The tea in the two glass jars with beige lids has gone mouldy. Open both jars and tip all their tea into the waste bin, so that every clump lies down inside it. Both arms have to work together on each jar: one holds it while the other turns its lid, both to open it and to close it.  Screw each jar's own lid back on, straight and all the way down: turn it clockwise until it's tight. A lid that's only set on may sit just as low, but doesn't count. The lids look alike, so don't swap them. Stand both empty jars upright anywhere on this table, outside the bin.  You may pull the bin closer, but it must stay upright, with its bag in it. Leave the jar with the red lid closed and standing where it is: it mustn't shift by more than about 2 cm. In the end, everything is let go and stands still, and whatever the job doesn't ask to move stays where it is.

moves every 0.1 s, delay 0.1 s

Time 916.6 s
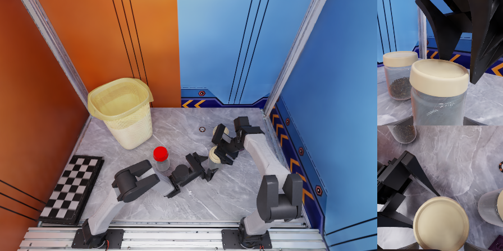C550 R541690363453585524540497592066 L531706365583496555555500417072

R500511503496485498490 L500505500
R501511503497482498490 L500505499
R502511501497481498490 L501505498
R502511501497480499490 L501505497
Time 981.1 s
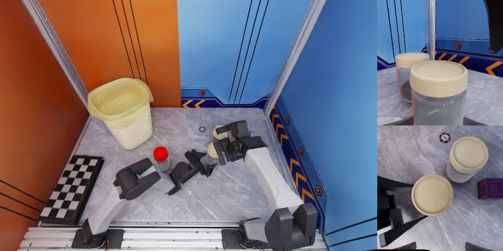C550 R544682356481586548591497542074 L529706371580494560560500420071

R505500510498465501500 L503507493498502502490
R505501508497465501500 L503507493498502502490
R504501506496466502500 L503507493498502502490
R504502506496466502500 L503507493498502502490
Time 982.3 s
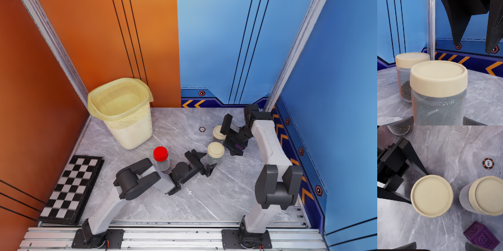C550 R552682370456588519530494595074 L529706371580494560560500420071

R488508495495489504500 L503507492498502502490
R487507497496492505500 L503507493498502502490
R488506498496494505500 L503507493498502502490
R488507499496495505500 L503507493498502502490
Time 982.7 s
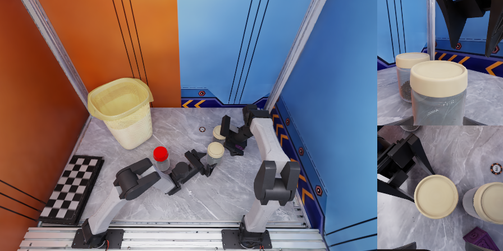C550 R550683370455588515523495597074 L529706371580494560560500420071

R487509499496496505500 L503507493498502502490
R486510500496497504500 L502508493498502502490
R487510500496497504500 L503507493498502502490
R490510500496498504500 L503507493498502502490
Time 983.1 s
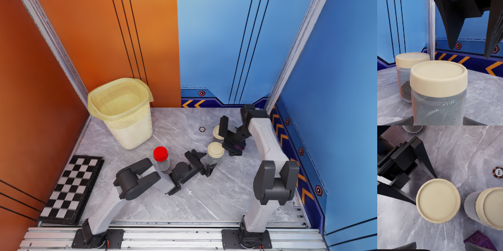C550 R548683370455588514521495598074 L529706371580494560560500420071

R493510501496499504500 L503507493498502502490
R494510501496499504500 L503507493498502502490
R495510501496499504500 L503508493498502502490
R494510501496499504500 L503507493498502502490
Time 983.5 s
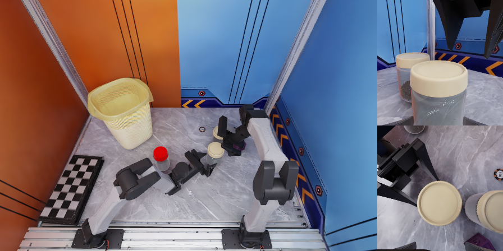C550 R548684370454588513521497598074 L529706371580494560560500420071

R495508501497499504500 L503507493498502502490
R497503500499500503500 L503507493498502502490
R498500500 L503508493498502502490
L503507493498502502490
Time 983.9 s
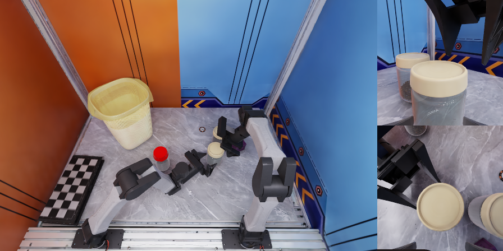C550 R546686370451587511520499598074 L529706371580494560560500420071

L503507493498502502490
L503507493498502502490
L503507493498502502490
R499503500 L503507493498502502490
R498507500 L503507492498502502490
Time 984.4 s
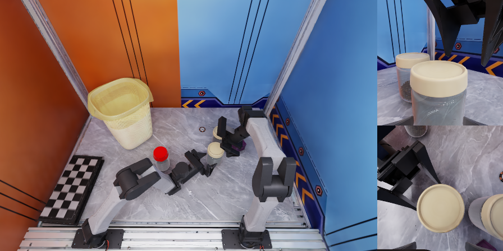C550 R546687370451586510520500598074 L529706371580494560560500420071

R498506500 L503507493498502502490
R496503502 L503507493498502502490
R494501503 L503507493498502502490
R492502503 L503507493498502502490
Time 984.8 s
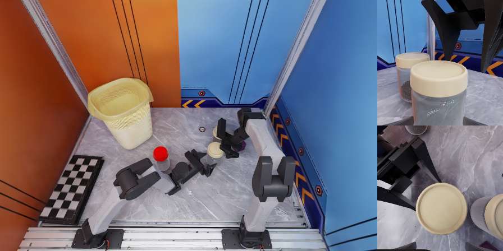C550 R545689370451586510520499598074 L529706371580494560560500420071

R493503501 L503507492498502502490
R493502502 L503507493498502502490
R493502502 L502507493498502502490
R495500502 L503507493498502502490
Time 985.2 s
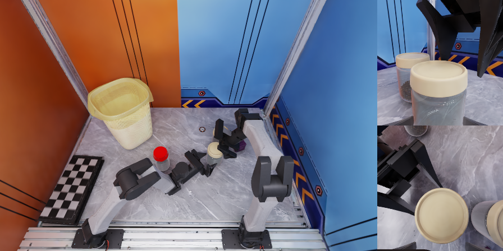C550 R543690370451586510519499598074 L529706371580494560560500420071

R497499501 L503507493498502502490
L503507493498502502490
L503507493498502502490
L503507493498502502490
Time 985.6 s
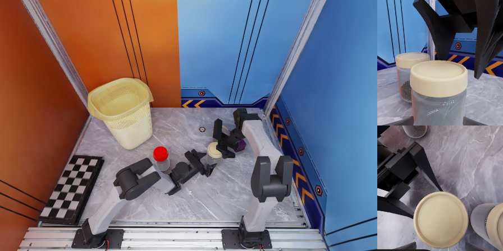C550 R542690371450586511520499598074 L529706371580494560560500420071

L503507493498502502490
L503507493498502502490
L503507493498502502490
L503507493498502502490
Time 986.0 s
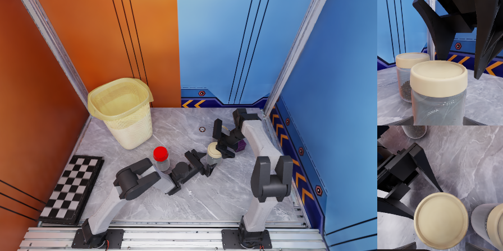C550 R542690371450586511521500598074 L529706371580494560560500420071

R502499500 L503507493498502502490
R502499500 L503507493498502502490
R502499500 L503507493498502502490
R502499500 L503507493498502502490
R502499500 L503507493498502502490
L503507493498502502490
L503507493498502502490
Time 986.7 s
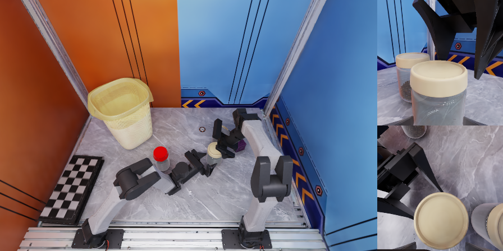C550 R542690371451586511521500598074 L529706371580494560560500420071

L503507492498502502490
L503507493498502502490
R499499500 L503507493498502502490
R498499501 L503508493498502502490
R495499501 L503507493498502502490
R493499501 L503507493498502502490
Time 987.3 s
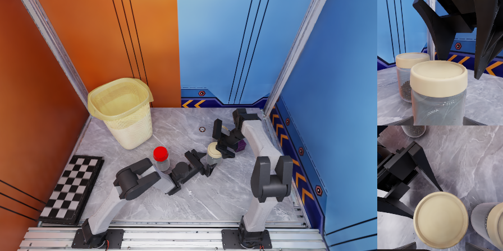C550 R542690371451587511521499598074 L529706371580494560560500420071

R492499501 L503507493498502502490
R492499501 L503507493498502502490
R494499502 L502507493498502502490
R495499502 L503507493498502502490
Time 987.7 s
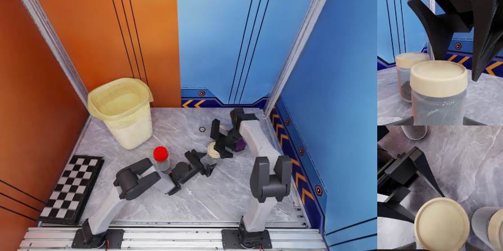C550 R539690371451587511520499598074 L529706371580494560560500420071

R497499501 L503507493498502502490
R498499501 L503507493498502502490
R498499501 L503507493498502502490
R498499501 L503507493498502502490
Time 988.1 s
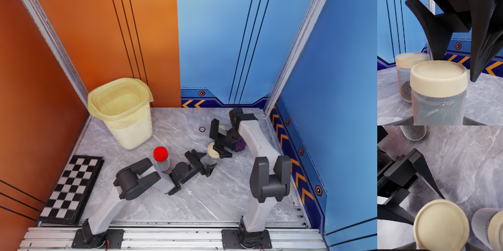C550 R539690371452587511521499598074 L529706371580494560560500420071

R498499501 L503507493498502502490
L503507493498502502490
L503507492498502502490
L503507492498502502490
R499499500500499501493 L503507493498502502490
R499499500500499501493 L502507493498502502490
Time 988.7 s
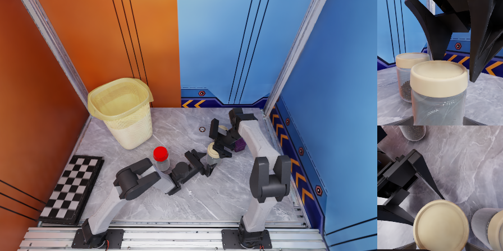C550 R539690371452587512521499598072 L529706371580494560560500420071

L503507493498502502490
L503507493498502502490
L503508493498502502490
R499499500499499501505 L503507493498502502490
L503507493498502502490
L503507493498502502490
L503508493498502502490
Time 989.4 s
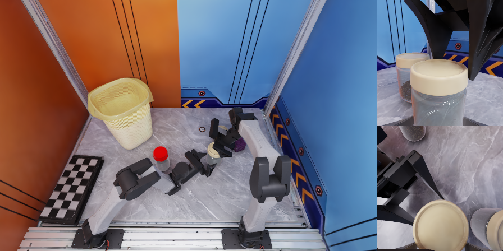C550 R539689371452587512521499598071 L529706371580494560560500420071

R499502500 L502508493498502502490
R499503500499500501504 L502507493498502502490
R499503500 L503507493498502502490
R499503500 L503507493498502502490
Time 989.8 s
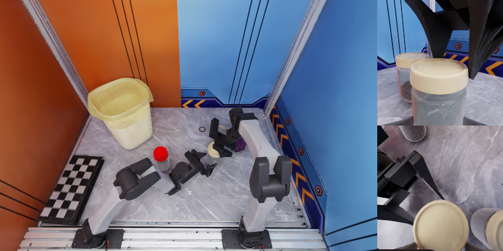C550 R539689371452587512521498598071 L529706371580494560560500420071

R499503500 L503507493498502502490
R498503500 L502507493498502502490
R498502500500500501490 L503507493498502502490
L503507493498502502490
L502507493498502502490
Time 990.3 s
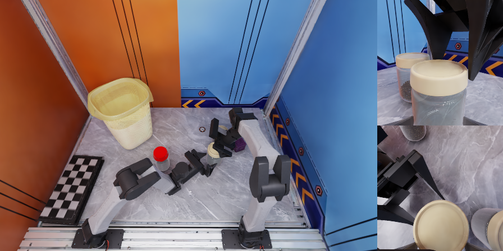C550 R539690371452587511521499598070 L529706371580494560560500420071

L503507493498502502490
L503507493498502502490
L503507493498502502490
L503507493498502502490
L503507493498502502490
L503507493498502502490
L503507493498502502490
L503507493498502502490
L503507493498502502490
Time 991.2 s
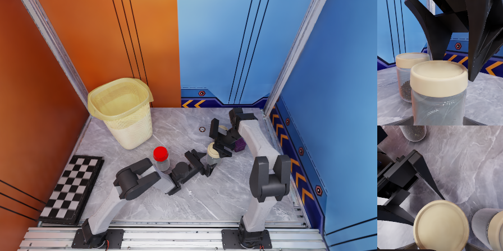C550 R539690371451587511521499598070 L529706371580494560560500420071

L503507493498502502490
L503507493498502502490
L503508493498502502490
L503507493499502502490
L503507493499502502490
L503507492499502502490
R500502499500502500490 L503507493499502502490
R501504498500505500490 L503507493499502502490
R500505497500508500490 L502507493499502502490
R500506497499511500490 L503507493499502502490
R500506496498513500490 L503507492499502502490
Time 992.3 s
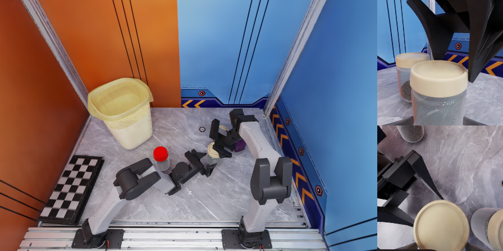C550 R539690371451586516526497596070 L529706371580494560560500420071

R500505496497515499490 L503507493498502502490
R499505496496516499490 L503507493498502502490
R499506495496517498490 L503507493499502502490
R499506495497518498490 L503508492499502502490
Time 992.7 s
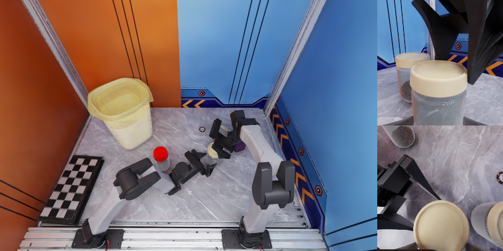C550 R538690370451584521537498593070 L529706371580494560560500420071

R499505495497518497490 L503507493499502502490
R499505495497519497490 L503507493498502502490
R499505495496519497490 L503507493499502502490
R499505495497519497490 L503507493499502502490
